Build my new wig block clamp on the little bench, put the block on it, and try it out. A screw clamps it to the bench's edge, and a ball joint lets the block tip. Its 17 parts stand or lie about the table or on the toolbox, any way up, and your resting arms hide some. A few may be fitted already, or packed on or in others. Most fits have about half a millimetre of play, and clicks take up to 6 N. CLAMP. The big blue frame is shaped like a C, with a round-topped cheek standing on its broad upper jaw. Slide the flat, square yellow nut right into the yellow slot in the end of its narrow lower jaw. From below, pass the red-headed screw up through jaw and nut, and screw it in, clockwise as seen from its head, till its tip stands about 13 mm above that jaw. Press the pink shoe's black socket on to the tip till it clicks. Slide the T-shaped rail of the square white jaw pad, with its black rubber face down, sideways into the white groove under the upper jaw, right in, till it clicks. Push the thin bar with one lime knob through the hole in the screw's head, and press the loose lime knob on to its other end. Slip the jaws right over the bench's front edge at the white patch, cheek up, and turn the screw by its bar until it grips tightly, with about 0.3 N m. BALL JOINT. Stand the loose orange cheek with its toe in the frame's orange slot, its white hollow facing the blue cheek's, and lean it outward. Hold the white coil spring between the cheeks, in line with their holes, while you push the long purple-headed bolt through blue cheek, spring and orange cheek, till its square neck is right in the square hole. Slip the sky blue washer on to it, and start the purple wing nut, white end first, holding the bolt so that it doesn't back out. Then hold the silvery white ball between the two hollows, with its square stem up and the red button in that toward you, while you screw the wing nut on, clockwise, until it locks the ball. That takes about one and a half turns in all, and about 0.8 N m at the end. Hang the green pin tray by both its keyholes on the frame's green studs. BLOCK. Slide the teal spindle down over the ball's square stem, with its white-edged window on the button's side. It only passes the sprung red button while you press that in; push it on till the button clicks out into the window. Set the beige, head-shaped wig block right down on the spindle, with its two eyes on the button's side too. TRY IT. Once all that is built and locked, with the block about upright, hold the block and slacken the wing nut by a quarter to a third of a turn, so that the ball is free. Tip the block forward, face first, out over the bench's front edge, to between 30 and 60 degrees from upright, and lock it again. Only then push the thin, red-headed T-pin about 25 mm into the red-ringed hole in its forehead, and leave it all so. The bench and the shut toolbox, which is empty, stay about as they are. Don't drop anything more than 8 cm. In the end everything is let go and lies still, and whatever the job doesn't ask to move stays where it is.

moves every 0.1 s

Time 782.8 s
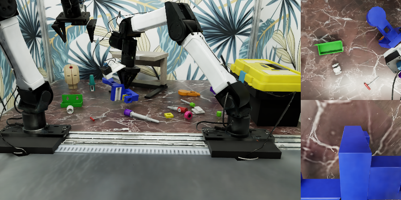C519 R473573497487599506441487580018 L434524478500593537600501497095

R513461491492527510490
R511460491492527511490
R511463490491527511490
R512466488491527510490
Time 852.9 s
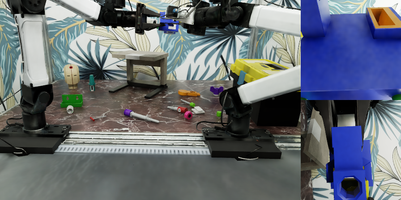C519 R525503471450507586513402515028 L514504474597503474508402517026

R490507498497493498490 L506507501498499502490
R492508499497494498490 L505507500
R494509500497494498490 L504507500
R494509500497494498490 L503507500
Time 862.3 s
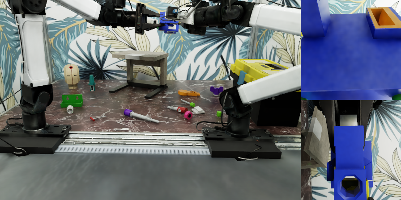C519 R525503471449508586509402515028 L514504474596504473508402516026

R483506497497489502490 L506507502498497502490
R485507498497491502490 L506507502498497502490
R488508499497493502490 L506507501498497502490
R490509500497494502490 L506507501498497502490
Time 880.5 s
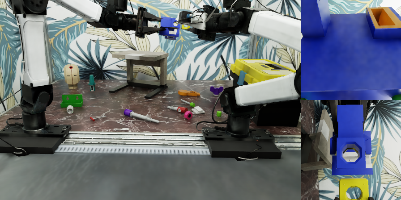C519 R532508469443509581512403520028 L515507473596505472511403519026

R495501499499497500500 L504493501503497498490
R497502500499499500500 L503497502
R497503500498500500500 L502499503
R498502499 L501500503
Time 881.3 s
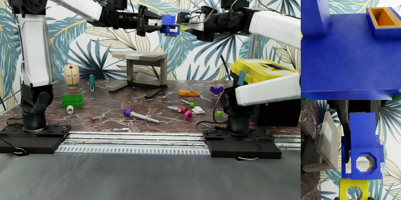C519 R530509469442511581511403521028 L516506473596505474510402518026

R503500501499505502500
R504500502499505502500
R503500501499505502500
R503500501499504502500
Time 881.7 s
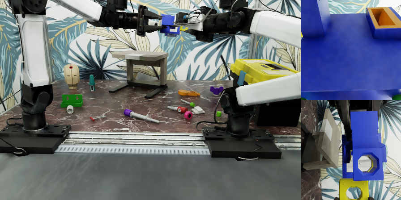C519 R530509469444512582511403521028 L516506473596505474510402518026

R503500501499504502500
R503499501499504502500
R502499500500503502500
R500500498
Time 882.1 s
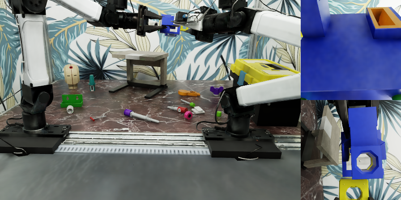C519 R531509469447511584513403522028 L516506473596505474510402518026

R500500499500502501500
R498502499
R497503500
R498503500
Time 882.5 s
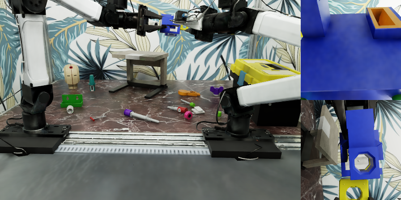C519 R531509468448511585515403521028 L516506473596505474510402518026

R499503501
R499503501
R498503500
R498503500
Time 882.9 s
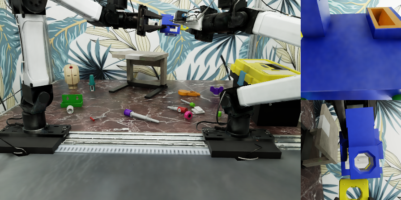C519 R531509469449511585515403521028 L516506473596505474510402518026

R498503500
R499502500
hold
hold
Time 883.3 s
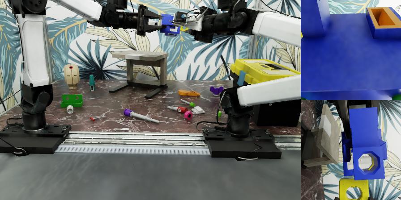C519 R531509469449511585514403522028 L516506473596505474510402518026

hold
R500497501501500499500
R501494503502499498500
R502492504503500497500
R503490505504499496500
R503486504505499496500
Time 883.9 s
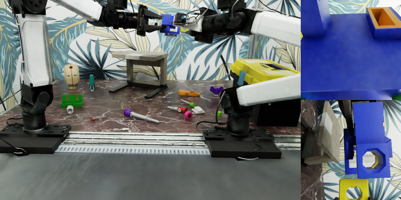C519 R532510470450513585512403522028 L516506473596505474510402518026

R503482503506499496500
R500481501506498498500
R499483499505498499500
R500486499504499499500
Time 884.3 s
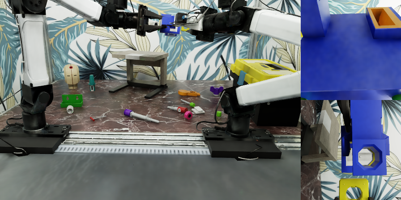C519 R532509471450513586510403521028 L516506473596505474510402518026

R500486499504499499500
R500486499504499500500
R500486499504499500500
R500489500503499500500
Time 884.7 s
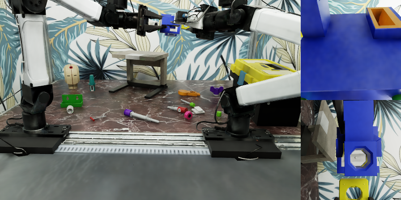C519 R532507470449511585510402519028 L516506473596505474510402518026

R500493500
R500497501
hold
hold
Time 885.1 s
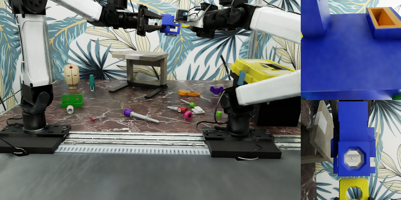C519 R532506470449511585509402518028 L516506473596505474510402518026

hold
hold
hold
hold
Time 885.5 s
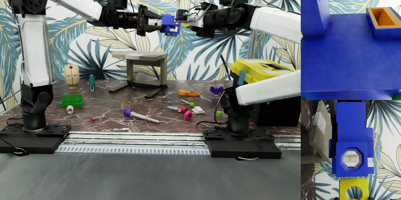C519 R532506470449510585510402517028 L516506473596505474510402518026

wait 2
R499502500
R498503499499501500500
R497502500
R497502500
R497501501
R497501501
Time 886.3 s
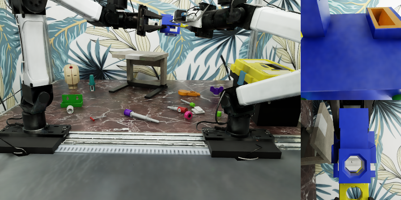C519 R530506470448511585509402518028 L516506473597505474510402518026

R496499501
R497499501
R495499500
R495499500500500501500
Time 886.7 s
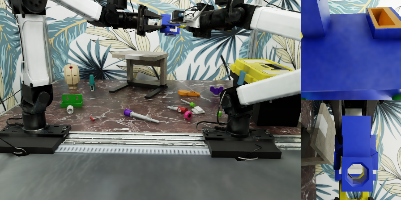C519 R529506470448511585508402518028 L516506474597505475510402518026

R497499500
hold
hold
hold
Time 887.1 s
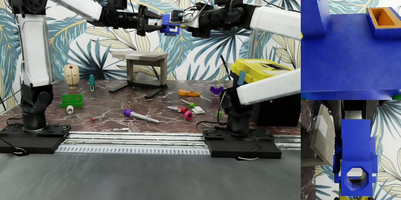C519 R528506470448511585508402517028 L516506474597505475510402518026

hold
hold
R499499500
R499499501500502501500
R498498501
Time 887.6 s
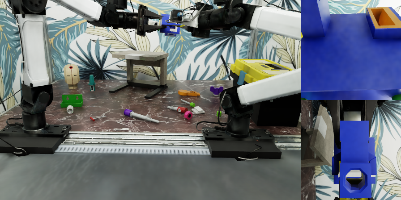C519 R528506470448510585509402517028 L516506473597505475510402518026

R497498502
R497499502
R496498502
R495498501
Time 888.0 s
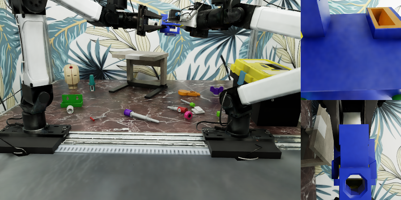C519 R527506470450510586509402517028 L516506474597505475509402517026

R494498501
R492498501
R490498500
R488498499500497500500
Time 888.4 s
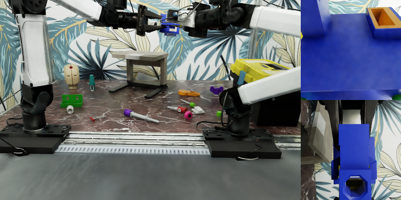C519 R527506471453511588510402517028 L516506474597505475509402517026

R486498498500495501500 L501500498
R487498498500495501500 L501500498
R489498498500495501500 L501500498
R494499499500497500500
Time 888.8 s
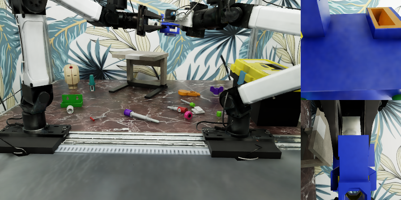C519 R525506471452510587510402517028 L516506474597505475510402517026

R495499499500497500500
R495499499500497500500
R495499498500497500500
R495499498
R496499499
R496499499
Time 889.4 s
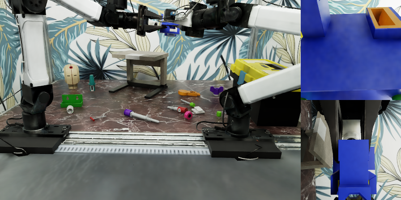C519 R524506471450510586509402517028 L516506474597505475510402518026

R498500499
hold
hold
R499499499500499500514
R499500499500499500514
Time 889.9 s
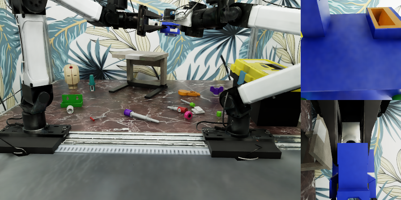C519 R523505470449510586510402517037 L516506473596505474510402518026

R501500500500500500508
L499500503
R501502500 L499500503
L499500503
R506505494498501498500 L499500503
R511507489497502497500 L500500503
R513506484497502498500 L500500503
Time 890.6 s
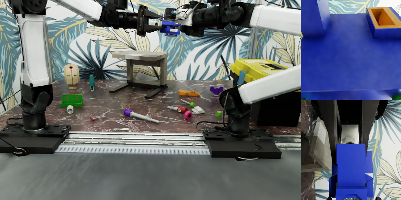C519 R523505469448510585510402517041 L516506473596505474510402518026

R515505485498503498500 L500500503
R516505489498504498500 L500500502
R516506493497506497500 L500500502
R515506494497506497500 L500500502
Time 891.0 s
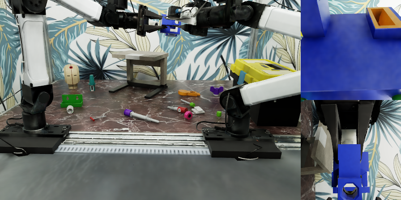C519 R524503463444509582510402517041 L516506473596505474510402518026

R515505494498506497500
R516505496498507498500
R517505496498507498500
R516505498498507498500
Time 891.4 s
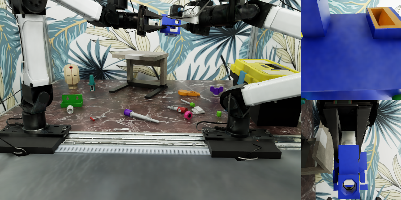C519 R525503461443508582510402517041 L516506473596505474510402518026

R514506500498507498500
R513507503498507498500
R512507503498507498500
R511507503498506498500
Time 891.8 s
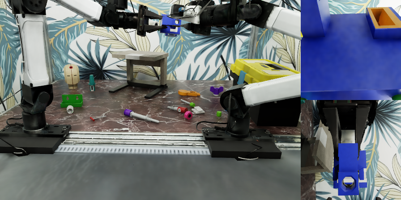C519 R526503460444508583510402517041 L516506473596505474510402518026

R511507503498506498500
R509506503498505498500
R506504502499504498500
R504502502
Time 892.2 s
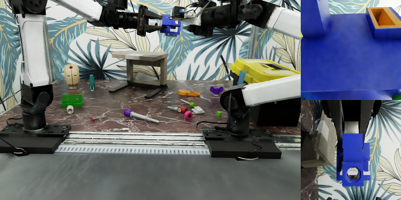C519 R528504461448511585509402518041 L516506473596505474510402518026

R502500501
hold
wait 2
R496512506493500501500
R492526512486501502500
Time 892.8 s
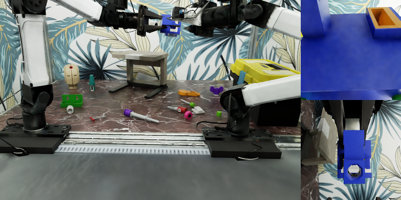C519 R529505461449511585509402518041 L516506473596505474510402518026

R490528512485501501500
R485538512481500501500
R484544512478499503500
R488537509482500503500
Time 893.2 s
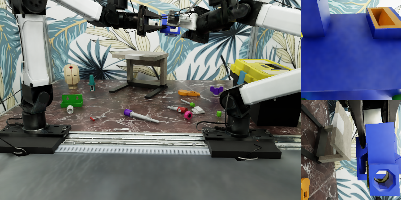C519 R527513466454525585513407535041 L516506473596505474510402518026

R489543509479501503500
R489548508477501503500
R490556509474503504500
R493561509472505504500
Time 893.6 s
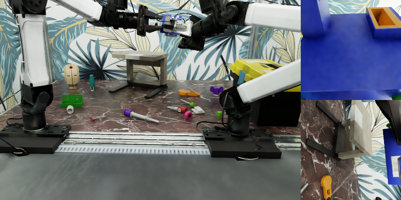C519 R526522470456537582518415549041 L516506473596505474510402518026

R495559505472505505500 L501498508501492499490
R498555502473506506500 L503496515502483499490
R499553500473507507500 L502495520503476498490
R500554498473508507500 L499494521503472497490
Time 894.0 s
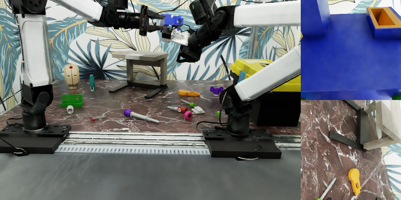C519 R526537473461556573528432567041 L518506478599505488507402517026

R501554496472509507500 L493491519504470496490
R503554494472510507500 L488485520505469495490
R505552492472510507500 L483480521506469493490
R506552490473511507500 L480477522506469492490
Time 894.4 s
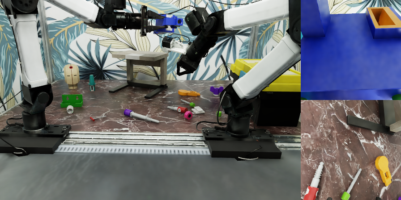C519 R528551474466571562541452578041 L516506484599504515502401515026

R506550487473511507500 L476493522506469491490
R505549485473512507500 L474508521505470491490
R506547483473512506500 L469521518504470491490
R507545482474513506500 L467523517503470491490
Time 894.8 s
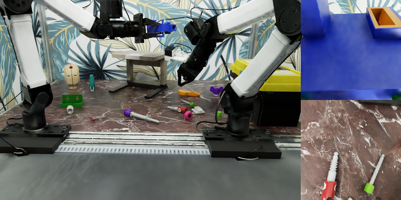C519 R530562473469581550554472579041 L510514490591502542496401512026

R506535483480509505500 L472506511505477491490
R506533482481508504500 L469496508506479489490
R505531482482508504500 L468491505507481488490
R505531482481508503500 L467495502506482489490
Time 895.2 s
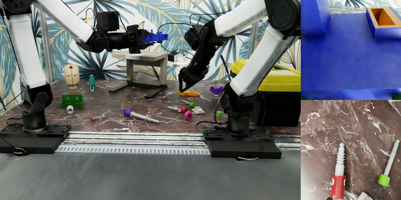C519 R532568471471586542563485576041 L503521493581499559491401509026

R505529482483507503500 L470499500505484491490
R504524483485505502500 L474496499504487491490
R504521484487504502500 L477493497504489492490
R503520484488502501500 L480492497504491493490
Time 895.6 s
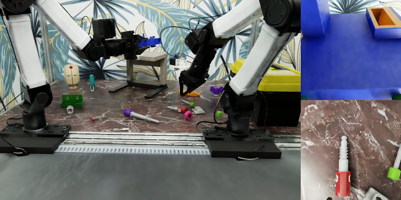C519 R533571470471589537569492572041 L497525493573496568488401507026

R503519485489502501500 L482493496503493494490
R503518484490501501500 L483494495503494494490
R503518484490501501500 L484495495503495495490
R503518484490501501500 L485496494503495495490
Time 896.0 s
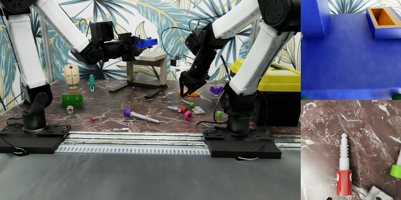C519 R533572470471589535570495571041 L494526494569494572486401505026

R503519484490501500500 L486496494502496495490
R503518485491500500500 L488495494502497496490
R503517485491500500500 L490495495502498497490
R503515486492499500500 L492494494502499497490
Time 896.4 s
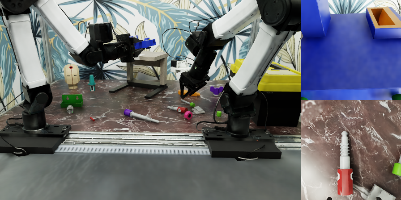C519 R533573469471590534571496570041 L493527494567493574485401504026

R502515486492499500500 L493494494502499497490
R502515486492499500500 L493494494502499497490
R502514486492499500500 L493495494502499497490
R502512487494499500500 L494495495
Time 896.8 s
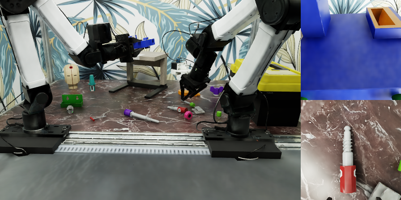C519 R534576467471591530571499570041 L492526493566491575483401503026

R501507492496499500500 L497495497
R500503496 L499496499
hold
hold
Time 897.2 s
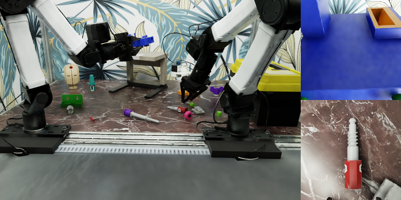C519 R534577466471592527571502570041 L491524492565489575481402502026

L500502500
L500502500
L500502500
L500502500
hold
R495508508503500500500
R490515514504500501500
R488519518506499502500
R487515519507500502500
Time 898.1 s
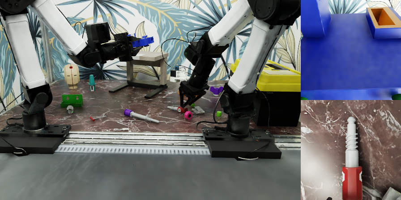C519 R533583467471592526571502570041 L491525492566489575481402502026

R488506518508500503500
R489504514507500502500
R493506509504500501500
R495508504
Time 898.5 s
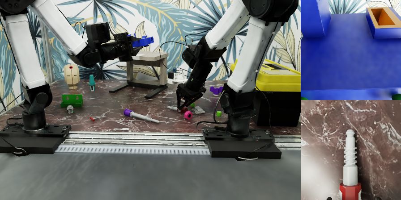C519 R531585470470591528570501571041 L491525492566489575481402502026

R497509502501501499500
R497508502
R497508502501501499500
R497508502500501499500
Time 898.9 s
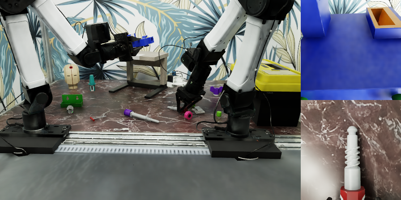C519 R531588469471592527570502571041 L491525492566489575481402502026

R497506502
R497503502
R498500503
R498500503
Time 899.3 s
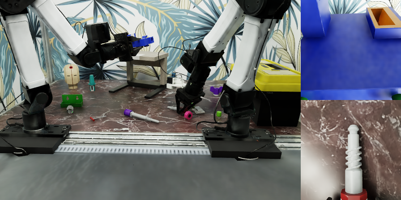C519 R530589469471592526571502571041 L491525492566489575481402502026

R498500503
R498500503
R499500502
hold
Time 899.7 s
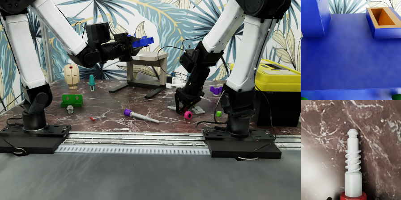C519 R530589470471592527571501571041 L491525492566489575481402502026

hold
R500500500501500500460
R500500500500499500460
R500500499500499500479
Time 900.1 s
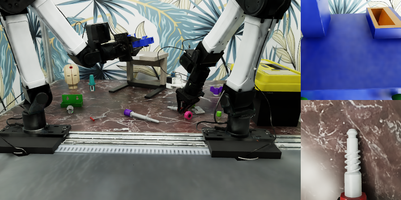C519 R530589470471592528571501570022 L491525492566489575481402502026

R500500499500499500479
R500500499500499500479
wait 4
R503493494497500498490
R506485489495499497490
R504468493496498496490
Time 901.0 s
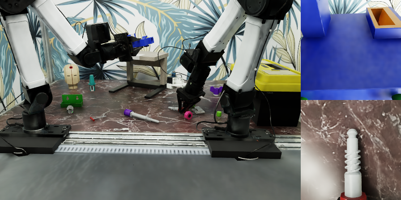C519 R531588468473593525571502571022 L491525492566489575482402502026

R501453502499497495490
R496438513504496495490
R495433515505494494490
R498431509505493492490
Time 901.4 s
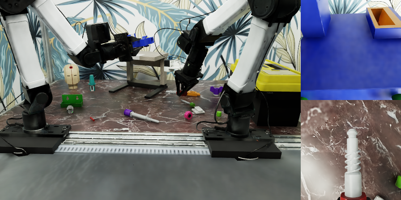C519 R528570473474592528568496574022 L491525492566489575482402502026

R500431504504493491490
R504431497505492490490
R507430493505492490490
R511431489506493490490
